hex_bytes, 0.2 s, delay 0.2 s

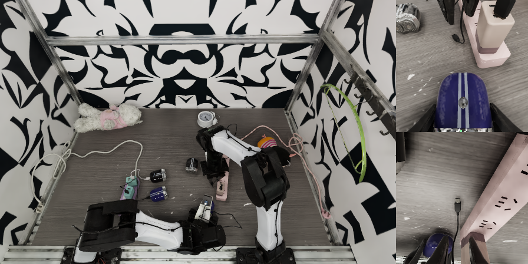R 68 828 413, 3 98 -17, 98 1 20, 26. L 33 874 296, 25 59 77, 95 1 -31, 57. Camera 891, 0 78 63, 100 0 0

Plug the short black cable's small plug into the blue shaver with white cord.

8027F88A17E879C815BB080F8127FB7F880B7F2D67
